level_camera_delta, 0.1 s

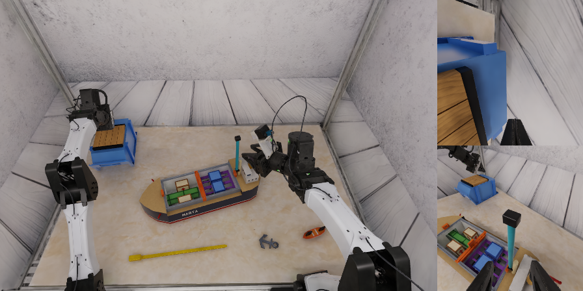R 96 605 506, -68 35 64, 68 -2 73, 43. L -467 707 783, -12 66 74, -10 -75 65, 0. Camera 865, 0 75 66, 100 1 0

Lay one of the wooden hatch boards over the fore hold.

R500500500500500500499 L500503501501500501500
